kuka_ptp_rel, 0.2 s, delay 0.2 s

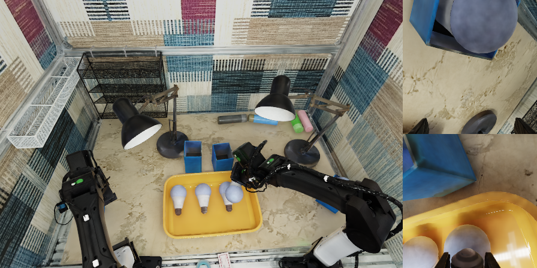R joints 44 88 62 -36 6 60, 287 -66 109, 40 24 -88, -25 -90 -36, 30. L joints 29 52 54 -61 2 -98, 204 407 181, 45 21 -87, 70 52 49, 73. Camera -163 71 886, 65 0 -76, 1 -100 0

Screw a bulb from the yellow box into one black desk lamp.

R: PTP_REL {A1 -0.68, A2 -1.00, A3 -1.94, A4 5.52, A5 -0.53, A6 3.91}
R: GRIP(14.0)
L: PTP_REL {A1 -5.60, A2 -2.62, A3 -3.30, A4 4.40, A5 -0.50, A6 -0.76}
L: GRIP(71.4)
